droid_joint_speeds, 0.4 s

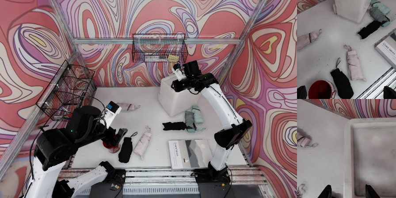R joints 24 107 124 -63 -3 -2, 438 -101 327, 62 33 -71, 46 -89 -1, 40. L joints -39 53 100 -89 -2 -1, 134 203 384, 59 -43 -68, -59 -80 0, 89. Camera -131 68 882, 64 0 -77, -1 -100 0

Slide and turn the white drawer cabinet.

[0.02, 0.24, 0.02, 0.03, 0.02, 0.00, 0.56, 0.00, 0.00, 0.00, 0.00, 0.00, 0.00, 0.00]
